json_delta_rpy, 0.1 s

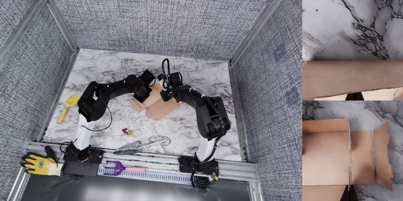R 401 -96 45, 39 36 -85, 65 -76 -2, 1. L 379 15 15, 21 -17 -96, 76 -59 27, 0. Camera -106 -50 915, 46 3 -89, 9 -100 2

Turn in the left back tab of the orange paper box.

{"right": {"position": {"x": 1.4, "y": 1.3, "z": -0.3}, "rotation": {"roll": -1.7, "pitch": 1.8, "yaw": 0.0}, "grip": 0.00}}
